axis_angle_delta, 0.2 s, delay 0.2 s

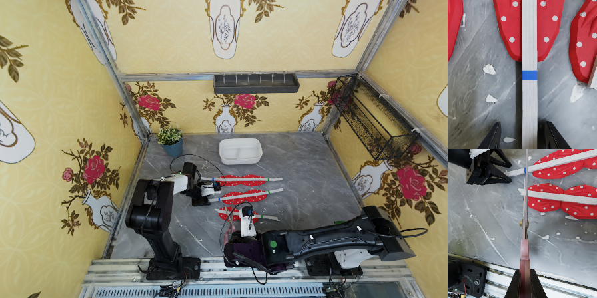R 79 64 144, 55 34 -77, 9 -93 -34, 9. L 286 186 15, 9 -48 -87, -99 -13 -2, 42. Camera -124 100 851, 66 0 -75, -2 -100 -2

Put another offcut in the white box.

right position: 0.0 0.0 0.0; gripper: 0.0
left position: -0.7 -0.2 -0.1; rotation: -0.64 0.70 -0.30 1.6; gripper: 4.2
